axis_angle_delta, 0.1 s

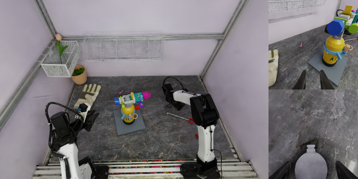R 451 -284 26, 32 -56 -77, -86 -52 2, 82. L 256 272 229, 76 -58 -29, -61 -79 -1, 23. Camera -110 67 878, 63 -2 -77, -2 -100 0

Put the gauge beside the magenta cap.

right position: 0.1 0.1 -0.6; rotation: 0.35 0.68 0.64 0.4; gripper: 8.2
left gripper: 2.2
